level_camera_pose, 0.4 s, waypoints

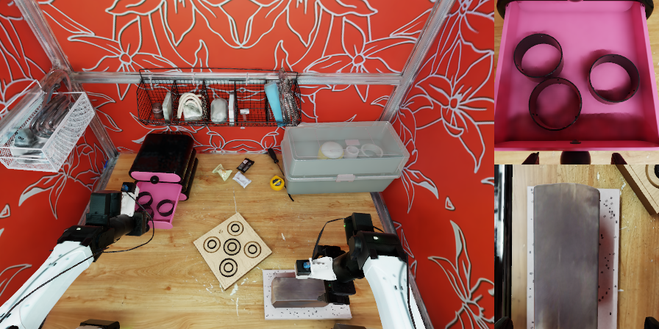R 187 722 221, -40 92 5, -1 -6 100, 91. L -344 720 408, 5 76 65, 100 0 -7, 46. Camera 877, 0 75 66, 100 1 0
R547681305460592505499494600091 L414680352505576565600500493046

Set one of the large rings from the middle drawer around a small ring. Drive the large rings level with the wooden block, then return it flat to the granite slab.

R546682304459591499499501600092
